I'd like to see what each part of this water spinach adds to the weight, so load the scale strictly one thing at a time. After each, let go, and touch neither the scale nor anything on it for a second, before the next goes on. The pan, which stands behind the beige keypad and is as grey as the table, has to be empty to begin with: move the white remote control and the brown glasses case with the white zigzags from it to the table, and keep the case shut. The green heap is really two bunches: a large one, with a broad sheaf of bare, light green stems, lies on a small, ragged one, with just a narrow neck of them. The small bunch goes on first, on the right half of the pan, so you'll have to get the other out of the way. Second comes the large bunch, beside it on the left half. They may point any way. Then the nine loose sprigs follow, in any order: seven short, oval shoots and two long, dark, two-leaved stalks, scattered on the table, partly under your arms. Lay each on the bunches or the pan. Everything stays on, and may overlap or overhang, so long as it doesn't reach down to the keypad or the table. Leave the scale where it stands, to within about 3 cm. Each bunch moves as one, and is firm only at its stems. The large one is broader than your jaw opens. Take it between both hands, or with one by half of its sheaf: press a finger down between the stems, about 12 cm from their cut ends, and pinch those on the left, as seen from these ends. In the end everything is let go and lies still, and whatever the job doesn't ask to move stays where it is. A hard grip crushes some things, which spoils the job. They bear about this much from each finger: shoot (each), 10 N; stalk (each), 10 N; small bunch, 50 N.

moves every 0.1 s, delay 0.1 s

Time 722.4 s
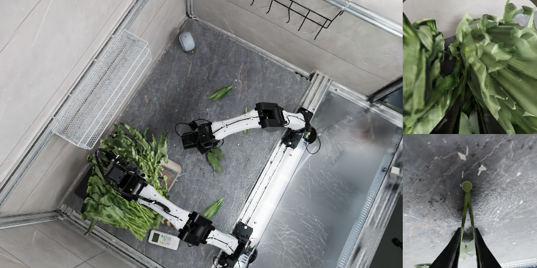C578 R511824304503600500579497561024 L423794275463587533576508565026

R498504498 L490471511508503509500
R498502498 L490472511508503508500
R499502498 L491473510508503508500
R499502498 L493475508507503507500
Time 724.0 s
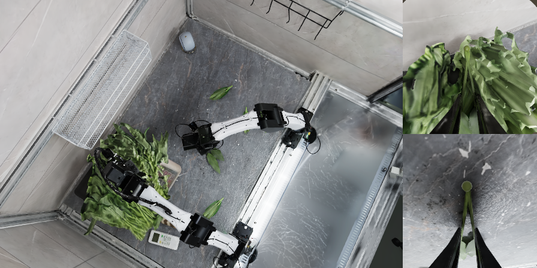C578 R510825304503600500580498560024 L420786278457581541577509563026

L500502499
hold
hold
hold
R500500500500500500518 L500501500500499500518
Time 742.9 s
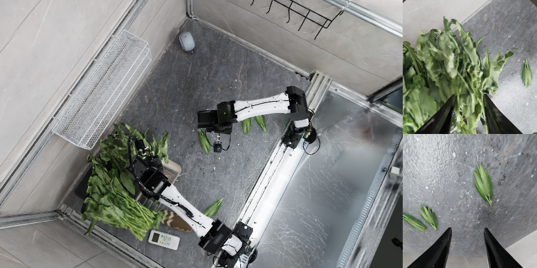C578 R523799322493600507402492516057 L454779282476588542593508536051

R530477560503556516506 L571512515501497500511
R528478560502556518500 L569515516501497500507
R527479561501556519505 L566520515502497500510
R526479561500556521500 L565523516502496500507
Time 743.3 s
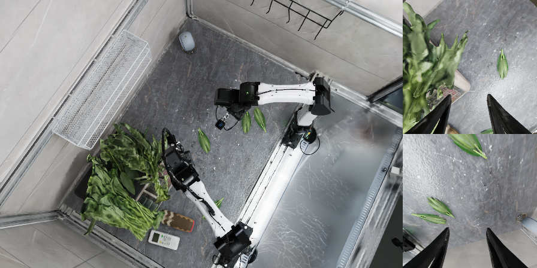C578 R536790341485598515427479565065 L482789287483591539595504532064

R526480563499555522505 L559529516503496500500
R528480565498554523500 L554532517503495500500
R528480567497551524500 L540534515504495500500
R528481568496547525500 L528533515505494501500
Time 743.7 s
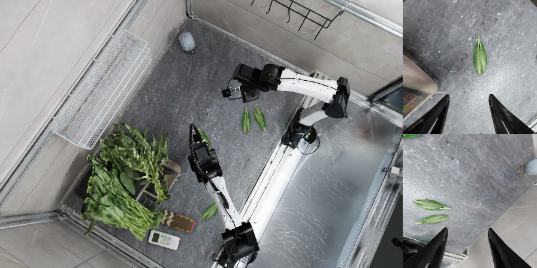C578 R549782361478594525480471593070 L506803290489593536596500529069

R523485562496538523500 L513531514505494502500
R517488557496531521500 L503532512503495502500
R508495546497521517500 L496521509502495503500
R503500539498515514500 L495510507502497503500
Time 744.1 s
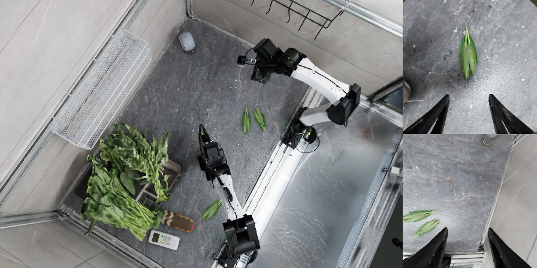C578 R562777381473591532527475593070 L513814292490592538595497531069

R495501526500507510500 L495500505502498503500
R491503517501503507500 L495499504501498503500
R488504511501500505500 L496500501500498503500
R489504509501500503500 L497500500499498503500
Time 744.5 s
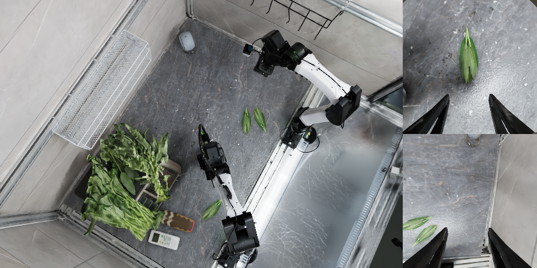C578 R564776387469589534538479590070 L513815294489591540595497532069

R490504509502500503500 L497501499
R491504510502501502500 L498501499
R492503509
R494501507
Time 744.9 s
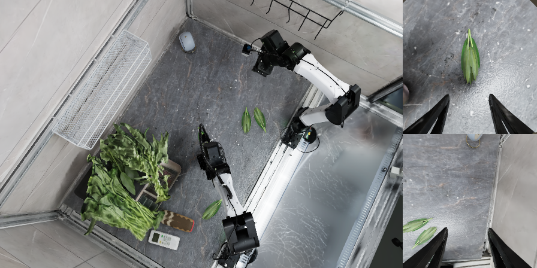C578 R563777387468589533538480590070 L512815294487591539594500533069

R497499504
R499498502
hold
hold
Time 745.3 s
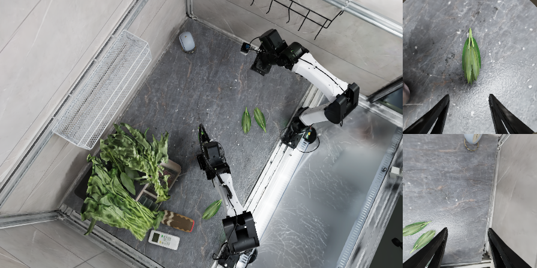C578 R562777389467588535539479590070 L512816294486591539594500534069

hold
L498503509
L496506517500501500500
L494510523501502500500
L494509526502502500500
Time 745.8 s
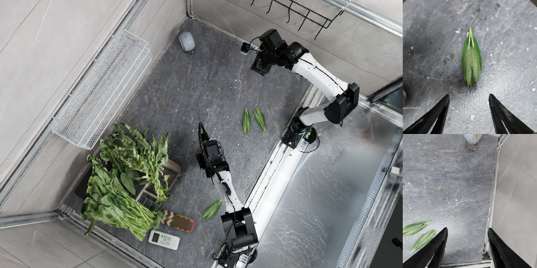C578 R561777389467588535539479590070 L511818296486592537594500534069

L494511524503503500500
L494512524504503500500
L496510518504503500500
L496507514504503500500
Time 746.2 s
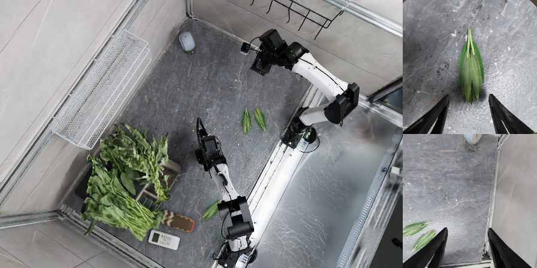C578 R561777389467588535539479590070 L510825300487593536594501533069

L497501512504503501500
L497500511504503500500
L498500509503503500500
L498501507502502500500
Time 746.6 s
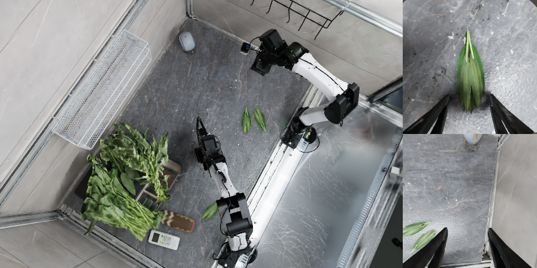C578 R561777389467588535539479590070 L510827302487592537595501532069

L500501505
L499501504
L499501503
L498501503
L499501503
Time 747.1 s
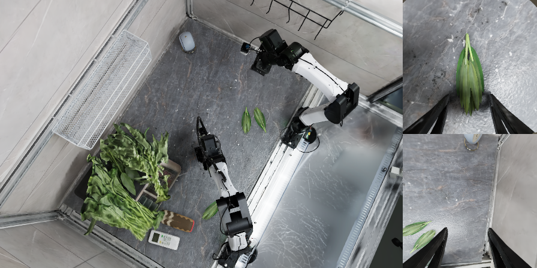C578 R562778389467588534539480590070 L509827303487591539595501531069

L500501502
hold
hold
hold
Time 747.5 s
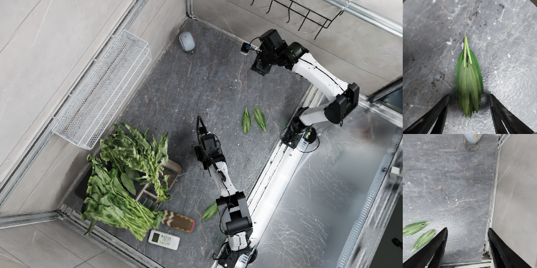C578 R562778389467588534539480590070 L509827304487591539595501530069

hold
L500501499500500499483
L500501499500500499483
L499501498500500500490
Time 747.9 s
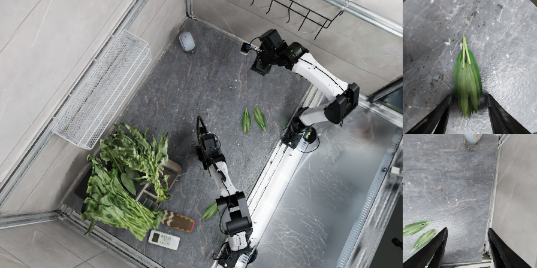C578 R562778389467588534539480590070 L510827304488591540596500529057

L499501497
L499501497
L499501497
L499501497499499500488
L499501497499499500488
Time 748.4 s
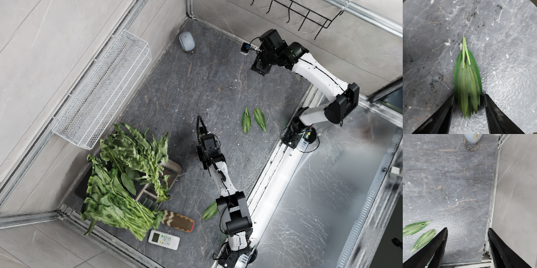C578 R562778389467588534539480590070 L510827305488591540596500529052

L500500498499499500494
L500501498
L501501498
L501500498
L501501498
L501501498
L501501498
L501500498
L501500498
L501501498
L501501498
L501501498
L501501498
L501500498
L501501498
L501491498
L501482498499499500500
L499464497499495499500
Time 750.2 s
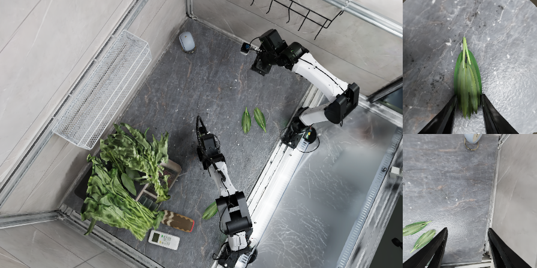C578 R562778389467588534539480590070 L510827304488591539595500530043

L496447499499491499500
L485423500501484500500
L475406503503478502500
L461401495504471503500
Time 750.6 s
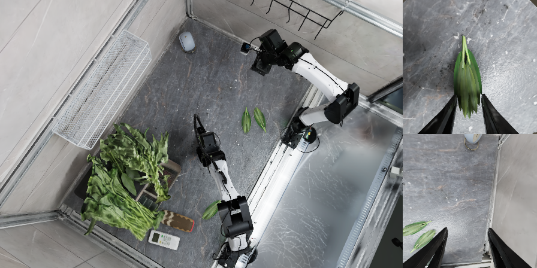C578 R562778389467588534539480590070 L509817301488594531592499539043

L451406484502466502500
L441419472500462502500
L436428466499461503500
L432441463499461504500
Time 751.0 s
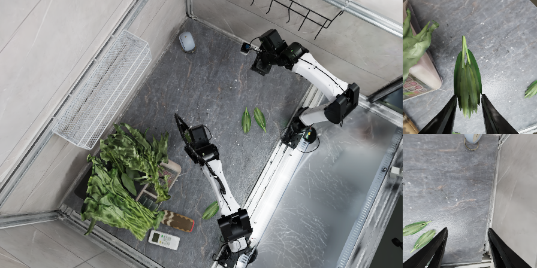C578 R562778389467588534539480590070 L494790299477593528574498567043

L429455462499462504500
L426469461499465504500
L423475461501467506500
L422479463503474507500
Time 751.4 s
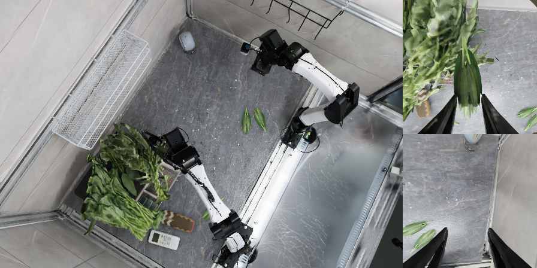C578 R562778389467588534539480590070 L471776288466593516543500590043

L422482466504480509500
L427489471503489508500
L431495477503496508500
L441504484502501507500
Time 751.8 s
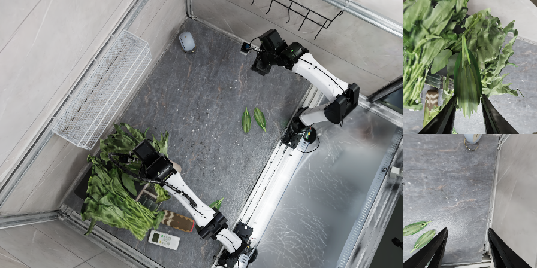C578 R562778389467588534539480590070 L447774276460591509520499598043

L449509490502504506500
L460512500502505505500
L468513506503505505500
L476509511503505505500
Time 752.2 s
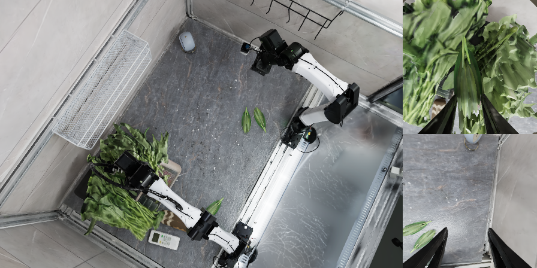C578 R562778389467588534539480590070 L435781268462592505518502598043

L481506512503504504500
L484502510503503504500
L485498509503503505500
L487490507504502506500
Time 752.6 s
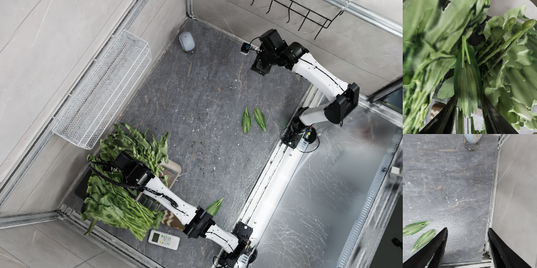C578 R562778389467588534539480590070 L433786269464593504520503598043

L487488507505502507500
L487488507505502507500
L487488507504502506500
L489488505504502506500
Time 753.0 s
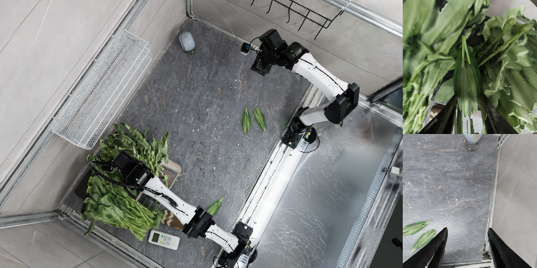C578 R562778389467588534539480590070 L432787270463593505521503598043

L492489504503501505500
L495493503502501503500
L499495502
L500495501
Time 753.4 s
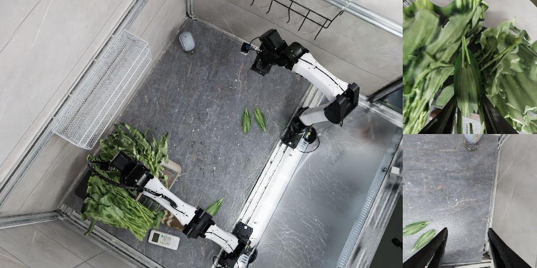C578 R562778389467588534539480590070 L429785271460591508522501598043

L500495500
L500496500
L501498500
L501498500
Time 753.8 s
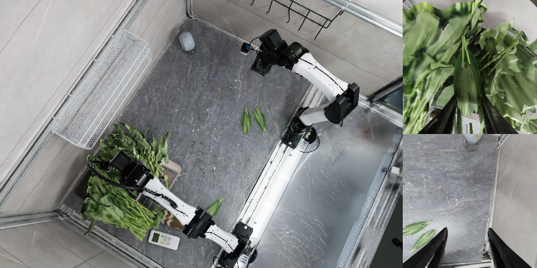C578 R562777389467588534539480590070 L429785271460591508522501597043

L501498500
L501498500
hold
hold
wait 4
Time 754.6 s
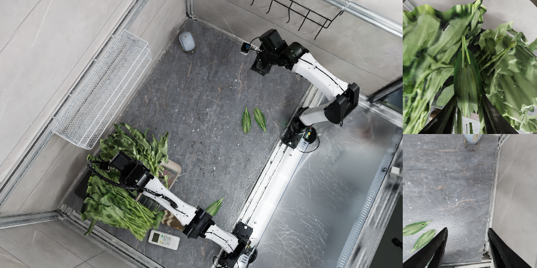C578 R562777389467588534539480590070 L429784271459591509522501597043

hold
hold
hold
L500500500500500500514
L500499500500500500514
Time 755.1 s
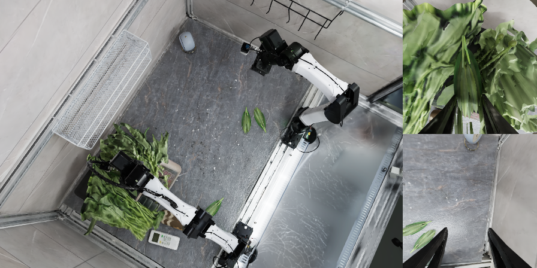C578 R562777389467588534539480590070 L429784271460591508522501597046

L500500500500500500509
hold
hold
hold
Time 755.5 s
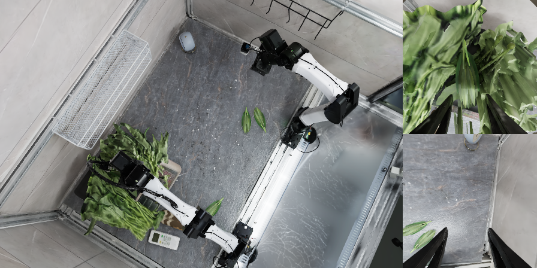C578 R562777389467588534539480590070 L429784271459591509522501597056

L503487499501501502500
L506473499503502505500
L515459495502507506500
L522448490500513507500
L539453479494522501500
L554468471487530495500
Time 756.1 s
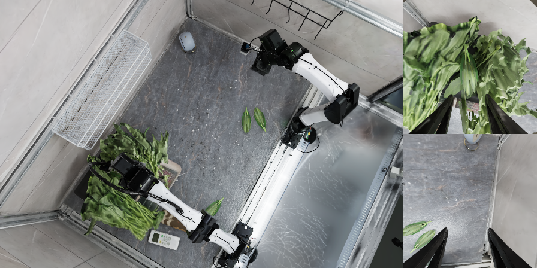C578 R562777389467588534539480590070 L433772269455588513528500596056

L568492462480539489500
L576508458477546486500
L576520457478552485505
L573522460482556487505
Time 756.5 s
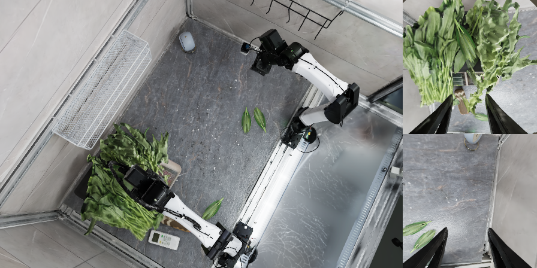C578 R562777389467588534539480590070 L453766257467594512560511579058

L568527463486558488506
L564529464490559489500
L561534466493560490506
L560538467496561490500
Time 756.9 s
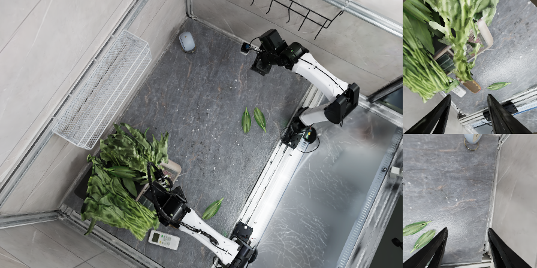C578 R562777389467588534539480590070 L475774243486598510593510534065

L558545469500562491500
L556550472503562492500
L552557476506559492500
L547562480508557493500
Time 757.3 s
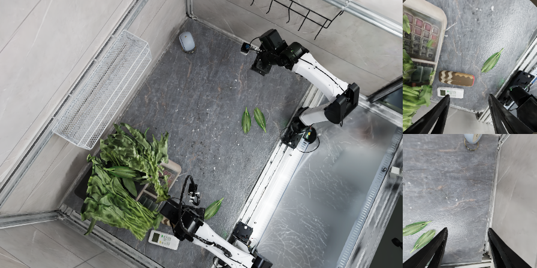C578 R562777389467588534539480590070 L494788230503599510598500478068

L535562487509548494500
L526560492509541495500
L515550499509531497500
L508543503508524498500
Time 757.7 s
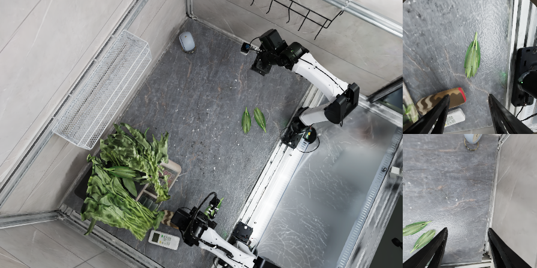C578 R562777389467588534539480590070 L506806224514598511578496438068

L505528504506515497500
L505518504504509496500
L506510502503504496500
L509509500502502494500
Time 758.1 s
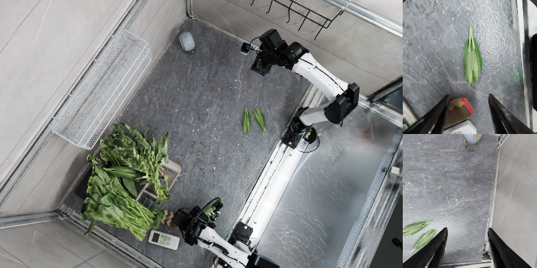C578 R562777389467588534539480590070 L505813225513598514567502426068

L512509498501501493500
L513508498500501493500
L512507498500501493500
L508504499500500495500
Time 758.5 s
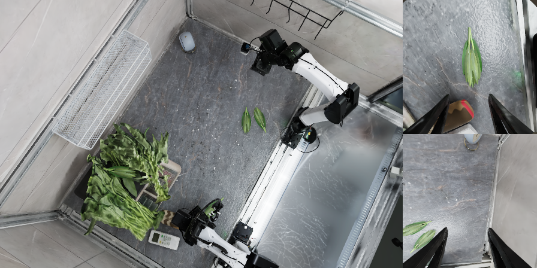C578 R562777389467588534539480590070 L506815225515598515566501425068

L506502499500500497500
L504501499
L503500498
L502499499
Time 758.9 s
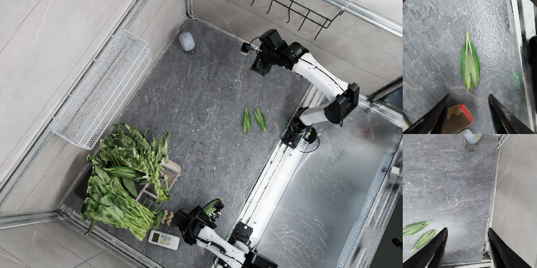C578 R562777389467588534539480590070 L507816225518597516566500425068

hold
hold
hold
hold
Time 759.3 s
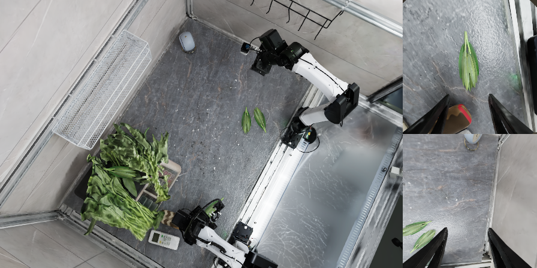C578 R562777389467588534539480590070 L508815225519597515566499425068

hold
L503507503
L506515507
L506523508
L502526509
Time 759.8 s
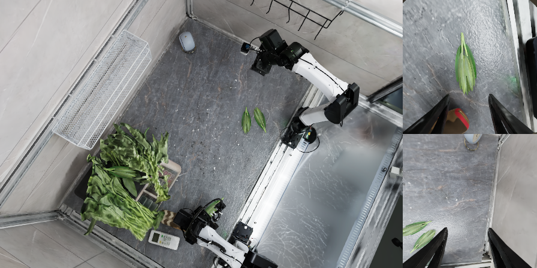C578 R562777389467588534539480590070 L510818225520597514566497425068

L496522509501498502500
L493517508502498503500
L492511508502498504500
L494509507502499503500
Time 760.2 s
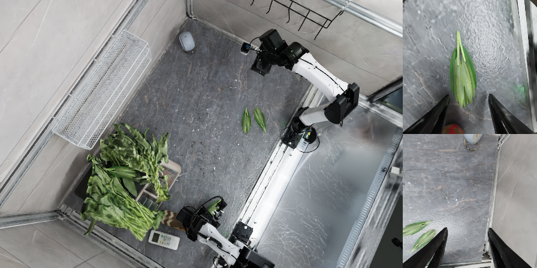C578 R562777389467588534539480590070 L511824225520597513566496425068

L495507506
L495505505
L496504504
L497503504
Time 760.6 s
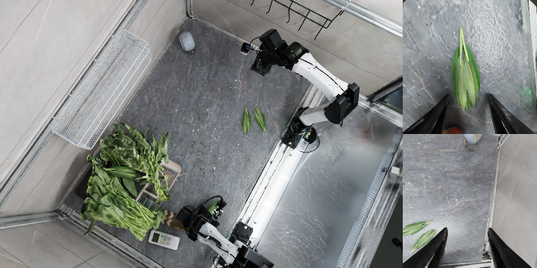C578 R562777389467588534539480590070 L511826226519597514567498426068

L498503503
L498503503
L499502503
L499501503
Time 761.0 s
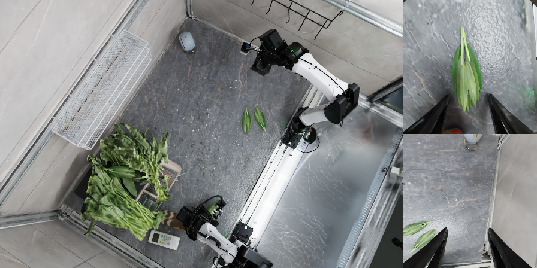C578 R562777389467588534539480590070 L510826226519597515567498426068

hold
hold
hold
hold
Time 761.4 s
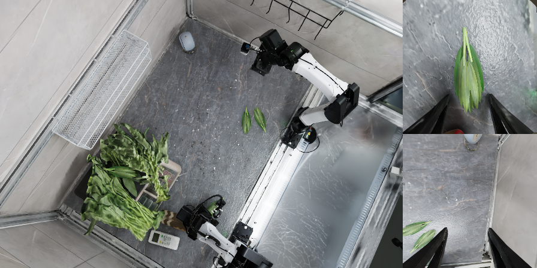C578 R562777389467588534539480590070 L510827227518597515567499426068

L500500499500500500484
L500500500500500500484
L500500500500500500491
hold
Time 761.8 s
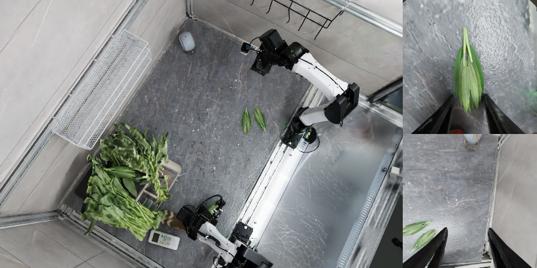C578 R562777389467588534539480590070 L510827227518597515567499426053

hold
hold
L500500500500500500488
L500500499500500500488
L500500499500500500493
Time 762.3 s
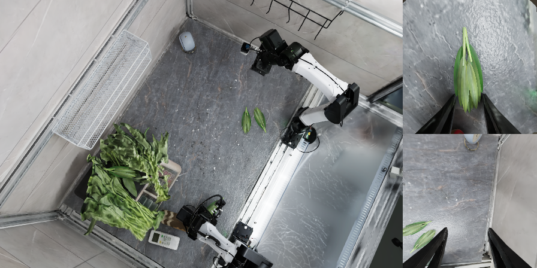C578 R562777389467588534539480590070 L510827227518597515567499426047

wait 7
L501490500500499500500
L501481500499497500500
L504463498498488501500
L504448499497479503500
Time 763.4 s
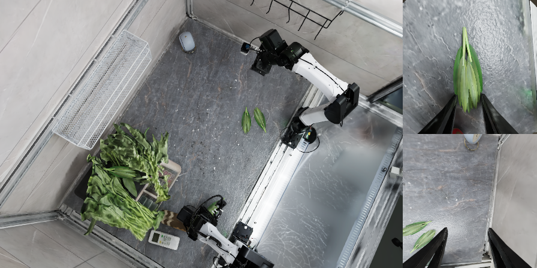C578 R562777389467588534539480590070 L511825226519597515568498427043

L502433499495466505500
L502427497492456504500
L494429496492447502500
L488434497492442502500
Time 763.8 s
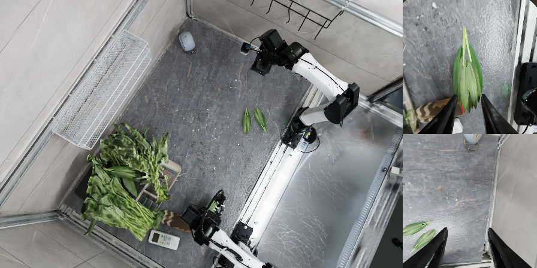C578 R562777389467588534539480590070 L511805229507598519586504449043

L478444499494439502500
L471449503496439504500
L462457507498438505500
L456461510501439507500
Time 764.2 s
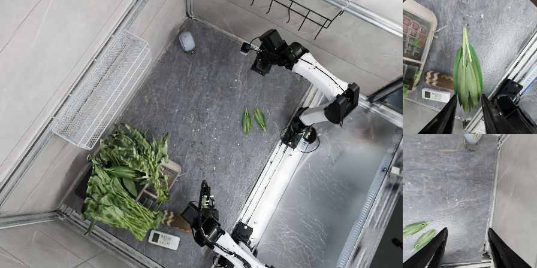C578 R562777389467588534539480590070 L505787231497598517600503502043

L450465513504439508500
L446467515507439510500
L441470517510439511500
L437472519512439513500
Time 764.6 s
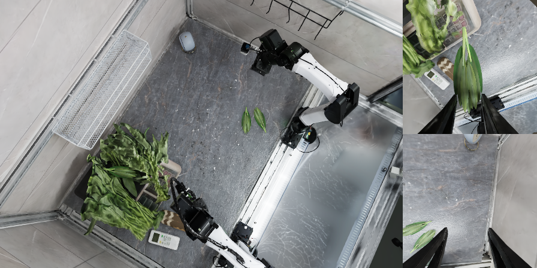C578 R562777389467588534539480590070 L492778236485598513583505555043

L430474523516440514500
L425475526518441516500
L417477529521442516500
L410477530522442517500
